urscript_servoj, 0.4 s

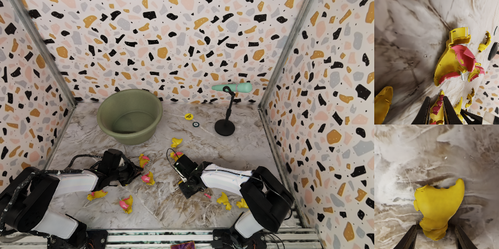R joints 46 86 43 -34 2 10, 194 -115 17, 18 13 -97, 58 -81 0, 49. L joints -25 86 26 11 19 -72, 276 114 27, 44 -56 -70, 46 -53 71, 16. Camera -161 -72 876, 65 -4 -76, -2 -100 3
servoj([0.7978, 1.5012, 0.7438, -0.5966, 0.0324, 0.1744]) # right
rq_move(121) # right
servoj([-0.4336, 1.4929, 0.4612, 0.1896, 0.3330, -1.2637]) # left
rq_move(211) # left

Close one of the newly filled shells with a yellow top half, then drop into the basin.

rq_move(118) # right
servoj([-0.4189, 1.4751, 0.4653, 0.1256, 0.3560, -1.2434]) # left
rq_move(210) # left
